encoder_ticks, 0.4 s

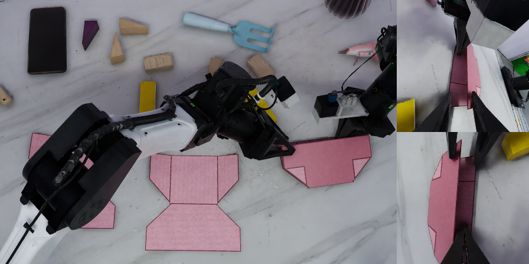R joints -10 130 94 -78 -19 -112, 331 -300 15, -34 40 -85, 94 21 -28, 0. L joints -44 139 92 4 48 -6, 311 -184 29, -18 -87 -46, -81 -14 58, 36. Camera -3 -1 850, 38 -2 -92, -1 -100 2
1940,3532,3112,1166,1827,770,0,1543,3634,3090,2097,2591,1983,36

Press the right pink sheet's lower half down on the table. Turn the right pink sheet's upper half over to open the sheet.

1937,3545,3109,1199,1827,771,0,1488,3513,2999,2088,2510,2004,36
